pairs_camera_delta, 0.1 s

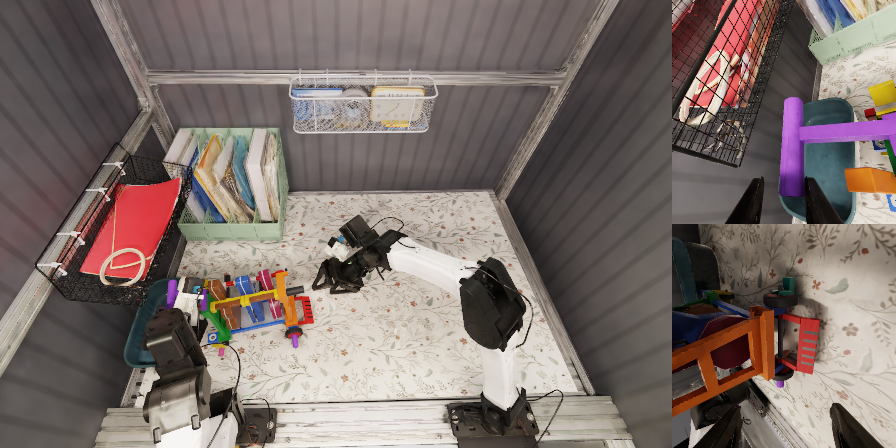R -29 171 858, -69 56 45, 68 31 66, 60. L -355 186 679, -59 -31 75, 71 26 66, 27. Camera 894, 0 -63 -78

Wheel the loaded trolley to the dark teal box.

R: position x=+1 y=+4 z=+2 rotation rx=-0.4 ry=+0.5 rz=-0.4 grip=-1 | L: position x=+2 y=+11 z=-8 rotation rx=-2.1 ry=-2.1 rz=-2.8 grip=-1
